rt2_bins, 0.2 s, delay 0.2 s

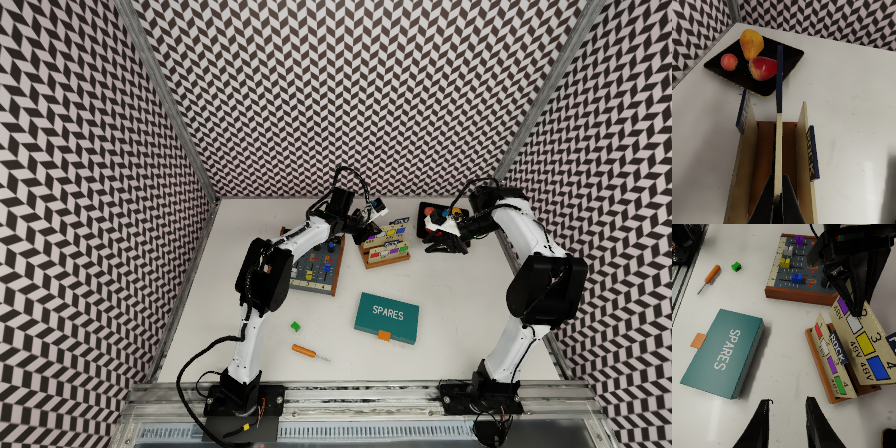R 347 -196 212, 0 77 -64, 100 0 0, 24. L 448 -68 151, 20 -82 -53, -97 -25 3, 4. Camera -123 71 879, 64 0 -77, -1 -100 0

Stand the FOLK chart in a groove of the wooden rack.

0 128 128 128 128 128 128 189 128 128 125 128 128 128 255
